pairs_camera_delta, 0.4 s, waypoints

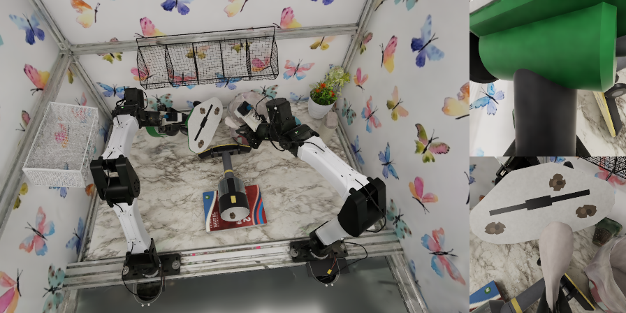R 17 -89 863, -76 -9 64, 48 -74 46, 6. L -203 -140 962, 85 -5 52, 2 100 6, 36. Camera 970, -2 -55 -84

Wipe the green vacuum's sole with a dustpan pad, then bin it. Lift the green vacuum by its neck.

R: position x=-90 y=-45 z=+22 rotation rx=-1.9 ry=+4.4 rz=-2.4 grip=-6 | L: position x=+0 y=+0 z=+0 rotation rx=-0.1 ry=+0.0 rz=+0.0 grip=-36
